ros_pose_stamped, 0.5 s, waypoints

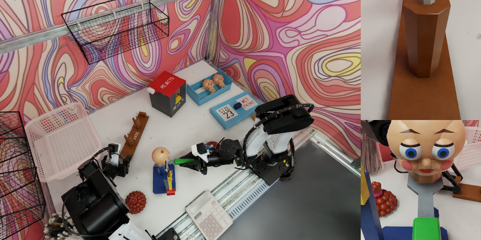R 183 50 122, 51 85 -7, 86 -52 -1, 20. L 395 229 31, 58 -67 -46, -76 -65 1, 58. Camera -49 218 805, 48 -33 -81, -59 -81 -1
right_pose: {position: {x: 0.1832, y: 0.0502, z: 0.1222}, orientation: {x: -0.637, y: -0.358, z: -0.593, w: 0.338}}
right_gripper: {position: 0.0195}
left_pose: {position: {x: 0.3948, y: 0.2294, z: 0.0307}, orientation: {x: 0.779, y: -0.352, z: 0.470, w: 0.220}}
left_gripper: {position: 0.0581}

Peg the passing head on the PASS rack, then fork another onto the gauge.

right_pose: {position: {x: 0.1832, y: 0.0504, z: 0.1175}, orientation: {x: -0.644, y: -0.366, z: -0.582, w: 0.334}}
right_gripper: {position: 0.0000}
left_pose: {position: {x: 0.3942, y: 0.2287, z: 0.0307}, orientation: {x: 0.778, y: -0.353, z: 0.470, w: 0.221}}
left_gripper: {position: 0.0188}
